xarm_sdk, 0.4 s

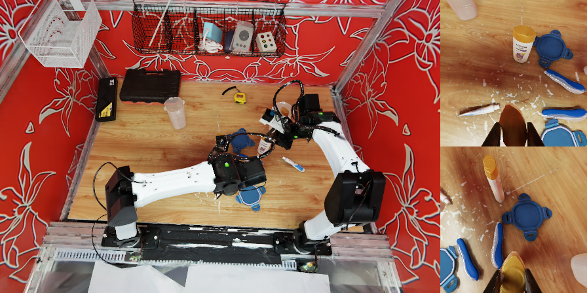R 345 -180 159, 23 61 -76, 93 -37 -2, 25. L 218 -11 170, 63 11 -77, 18 -98 1, 24. Camera -112 -10 908, 48 1 -88, 4 -100 1
right.set_servo_cartesian([344.9, -180.2, 158.8, -178.7, -40.3, 67.5])
right.set_gripper_position(224)
left.set_servo_cartesian([218.3, -10.8, 170.4, 179.6, -39.9, 10.4])
left.set_gripper_position(218)

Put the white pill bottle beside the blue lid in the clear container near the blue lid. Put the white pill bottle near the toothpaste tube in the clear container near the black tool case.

right.set_servo_cartesian([367.5, -196.8, 208.0, -179.9, -39.6, 60.2])
right.set_gripper_position(0)
left.set_servo_cartesian([273.6, 25.0, 208.2, 179.6, -41.4, 1.4])
left.set_gripper_position(0)
